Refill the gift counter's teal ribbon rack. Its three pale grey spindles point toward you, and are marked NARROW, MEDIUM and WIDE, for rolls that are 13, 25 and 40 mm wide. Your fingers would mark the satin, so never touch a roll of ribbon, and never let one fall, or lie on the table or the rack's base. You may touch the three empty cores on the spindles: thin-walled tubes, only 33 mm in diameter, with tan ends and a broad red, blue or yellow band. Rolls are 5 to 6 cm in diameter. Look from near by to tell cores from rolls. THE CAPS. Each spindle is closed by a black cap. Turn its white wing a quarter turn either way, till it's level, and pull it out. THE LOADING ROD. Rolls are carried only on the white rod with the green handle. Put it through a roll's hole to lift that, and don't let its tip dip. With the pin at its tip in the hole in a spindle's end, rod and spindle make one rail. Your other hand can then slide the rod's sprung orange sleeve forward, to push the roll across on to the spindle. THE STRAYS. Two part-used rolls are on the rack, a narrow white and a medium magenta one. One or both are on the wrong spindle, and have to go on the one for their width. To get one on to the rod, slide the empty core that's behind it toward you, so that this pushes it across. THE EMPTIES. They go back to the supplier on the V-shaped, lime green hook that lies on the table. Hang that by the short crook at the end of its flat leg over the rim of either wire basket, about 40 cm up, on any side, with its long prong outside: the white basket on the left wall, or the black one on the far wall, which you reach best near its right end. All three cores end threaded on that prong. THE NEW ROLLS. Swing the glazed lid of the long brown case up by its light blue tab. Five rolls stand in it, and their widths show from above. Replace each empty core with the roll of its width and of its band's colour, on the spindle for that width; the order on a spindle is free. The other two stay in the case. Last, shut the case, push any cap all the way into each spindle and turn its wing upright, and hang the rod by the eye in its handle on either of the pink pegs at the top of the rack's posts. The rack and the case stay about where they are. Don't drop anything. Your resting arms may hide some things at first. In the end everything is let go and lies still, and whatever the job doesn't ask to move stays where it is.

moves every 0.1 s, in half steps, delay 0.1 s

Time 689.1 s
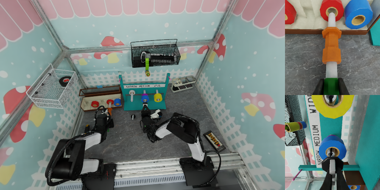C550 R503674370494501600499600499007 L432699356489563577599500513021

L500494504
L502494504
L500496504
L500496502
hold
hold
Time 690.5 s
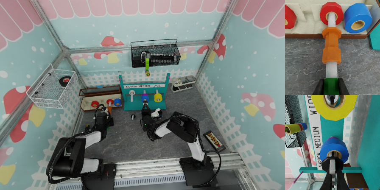C550 R504673373494500600498600500007 L432698358490562578599500513021

R496502524
R495502516
R495502508
R496502504
R496502502
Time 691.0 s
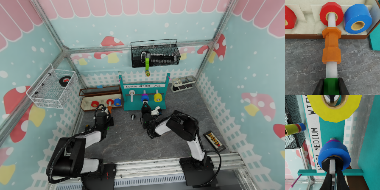C550 R504673376494500600498600500007 L432698359490562578599500513021

R496502502
R498502502
R498502502
R498502502
R498502502
R498502502
R498502502
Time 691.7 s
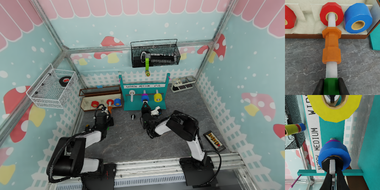C550 R504673376494500600498600500007 L432698359490562578599500513021

hold
hold
R498502502500500470494
R498502502502500440494
R498502502505500402494
R500502502504500376494
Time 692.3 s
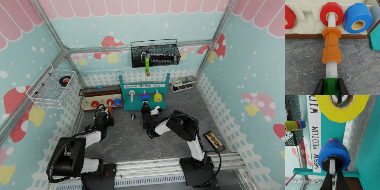C550 R503673376495501600513599500007 L432698359490562578599500513021

R498502502506502358494
R500500500506502350494
R500500500506502350494
R500500500506500352494
R500500500505500370494
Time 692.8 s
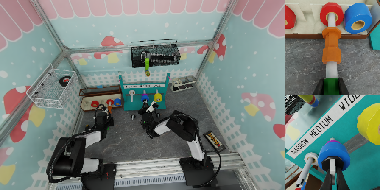C550 R503674376496501600580560503007 L432698359490562578599500513021

R500500500504500388494
R500500500502500418494
R500500500500500440494
R500500500501500462494
R500500500499500478494
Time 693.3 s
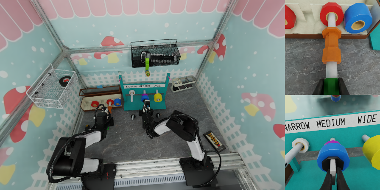C550 R503674376497500600600509503007 L432698359490562578599500513021

R500500500499498486494
R500500500499498492494
hold
hold
hold
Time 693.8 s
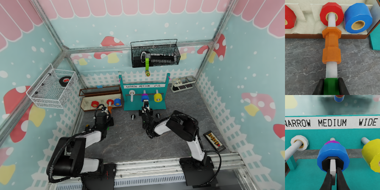C550 R503674376497500600600503503007 L432698359490562578599500513021

R500500500498498498538 L497498514504500502490
R500500500498498498538 L496498530506500502490
R500498500500500500526 L495498540508500501490
R500490496 L493494546512500501490
R500486496504502506500 L493492540512500501490
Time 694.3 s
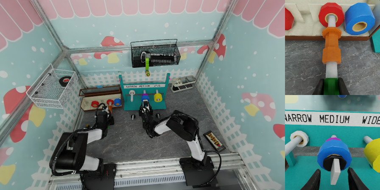C550 R503676377495503600600499505044 L432699362489562578599501513021

R502486496504502506500 L492490534514502503490
R502488496504502506500 L497470518520502503490
R504488498504502506500 L498452506524502504490
R504488498504502506500 L501450486522500501490
R504490498 L502456468518500503490
